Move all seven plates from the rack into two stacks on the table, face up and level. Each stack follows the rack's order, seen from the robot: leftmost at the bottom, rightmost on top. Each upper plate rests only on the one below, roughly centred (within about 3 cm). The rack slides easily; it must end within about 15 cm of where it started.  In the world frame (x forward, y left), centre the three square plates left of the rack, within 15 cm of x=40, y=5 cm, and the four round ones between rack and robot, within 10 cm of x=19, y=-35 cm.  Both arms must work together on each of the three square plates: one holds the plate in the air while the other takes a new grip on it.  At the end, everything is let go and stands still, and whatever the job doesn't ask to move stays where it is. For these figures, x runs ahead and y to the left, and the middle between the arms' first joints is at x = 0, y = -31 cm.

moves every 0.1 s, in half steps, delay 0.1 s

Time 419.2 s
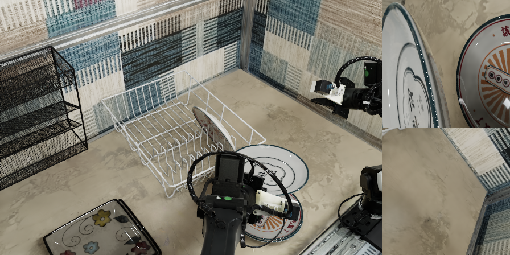C541 R587671478435541563525432569022 L542683399558555561484580443005

L504530501502502506496
L510560498506504511496
L514588497507506514496
L511576500507504514496
L502570512508500510496
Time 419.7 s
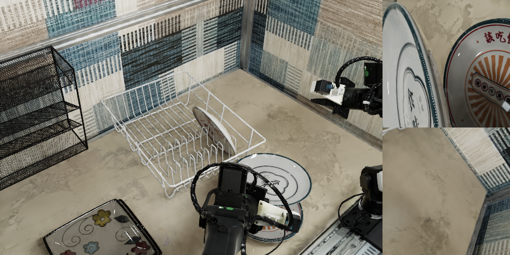C541 R587671478435541563525432569022 L545692397559556558479580443005

L498558524513496506496
L497558527515496505496
L497556520512496504496
L496532518512496504496
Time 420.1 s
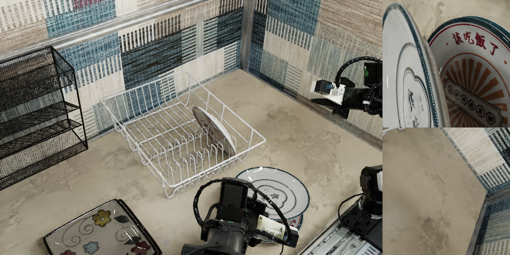C541 R587671478435541563525432569022 L545705397558558558477579444005

L497520520511496502496
L499516520511496502496
L497524514508496504496
L494530507504496505496
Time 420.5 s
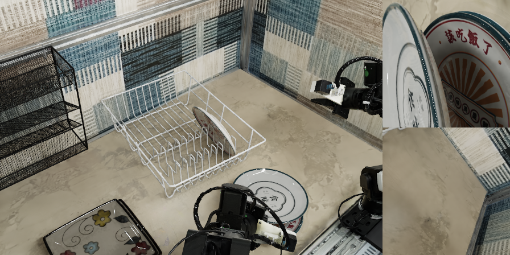C541 R587671478435541563525432569022 L546708399558555560477582447005

L494528507501496504496
L494524507503496503496
L494522507503496503496
L493524505503496503496
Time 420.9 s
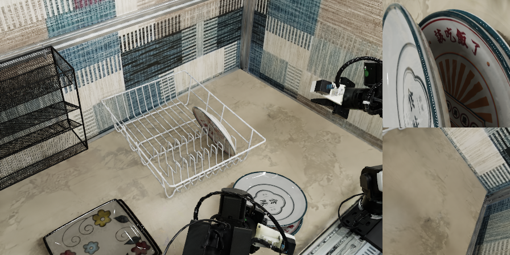C541 R587671478435541563525432569022 L546712399559554560477582448005

L493520505501496504496
L493516505501496504496
L495510504501496504496
L493510505501496504496
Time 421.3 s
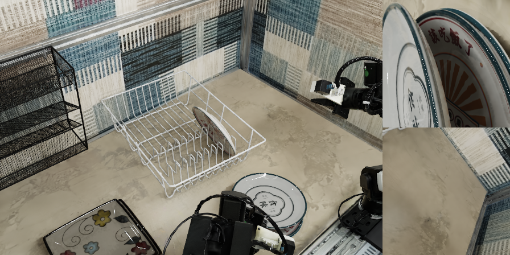C541 R587671478435541563525432569022 L546713399559554561478583448005

L492512501499496504496
L494514500498496505496
L493514498498496505496
L494510500
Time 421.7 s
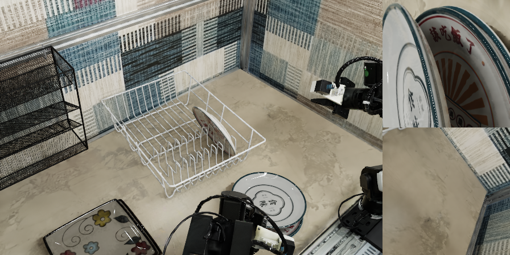C541 R587671478435541563525432569022 L545714400558554561477583448005

L497506499
hold
hold
hold
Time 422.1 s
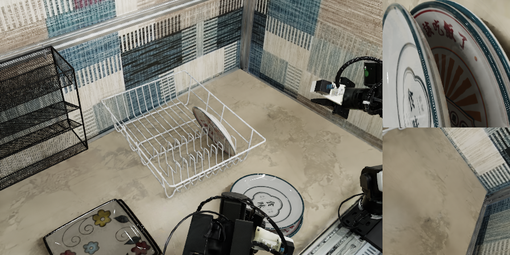C541 R587671478435541563525432569022 L545714400556555562477582448005

hold
L500498500500500500524
L500498500500500500524
L499502498497500499518
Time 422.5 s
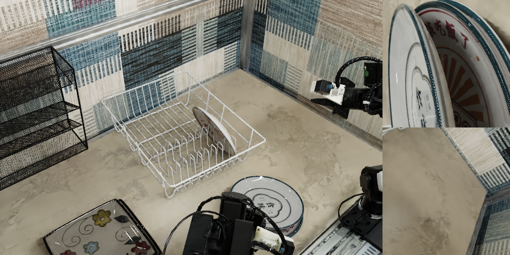C541 R587671478435541563525432569022 L545714400556554562476583449019

L500506494
L498506494
L500506494
L500506494
L497506491479500506500
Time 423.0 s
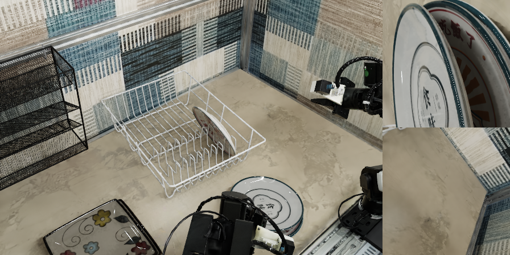C541 R587671478435541563525432569022 L545713400556554563476583450028

L495504487464500511500
L492498477452500515500
L489498464447500517500
L477502432451500518500
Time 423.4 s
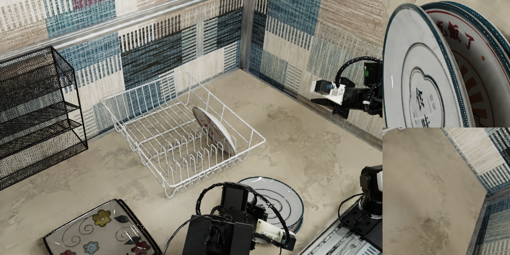C541 R587671478435541563525432569022 L545711401554565554473574438028

L467506403455500516500
L469512409465500515500
L472500446470490498500
L477496477467478486500
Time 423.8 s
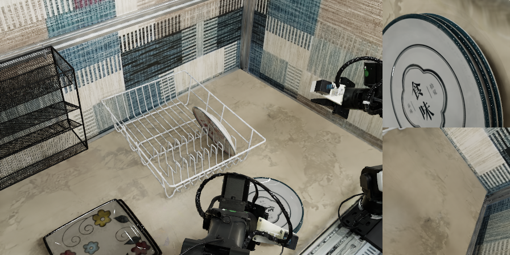C541 R587671478435541563525432569022 L543707393552571546471566431028

L476484498465470474500
L482466509468466465500
L487462511468464459500
L488462509467464457500
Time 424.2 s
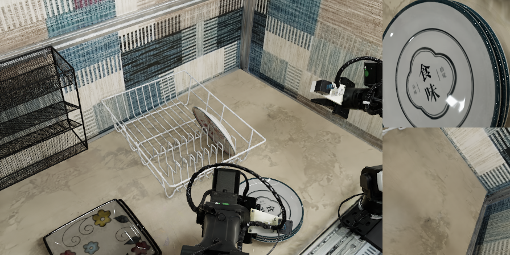C541 R587671478435541563525432569022 L539701396554568549492562422028

L491462510466464455500
L490458512466464455500
L490458514468462454500
L491462516468462454500
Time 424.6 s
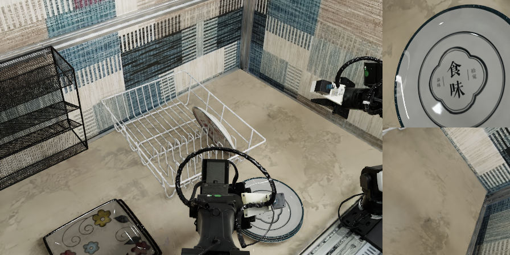C541 R587671478435541563525432569022 L537694400558562552515555418028

L490466521468462454500
L487462528473462455500
L485460535475462454500
L484466538475462454500
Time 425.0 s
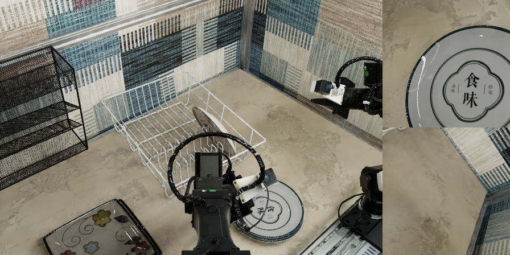C541 R587671478435541563525432569022 L535687404561555558543539418028

L485472542475462454500
L484478544475460454500
L481480547475460454500
L480480550475460454500
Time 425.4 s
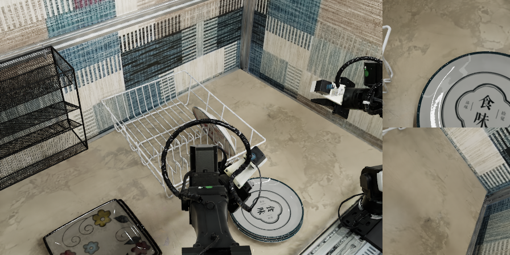C541 R587671478435541563525432569022 L533682409560548563561522424028

L478482555477458455500
L476482558477458455500
L473486559478456457500
L469488562478454457500
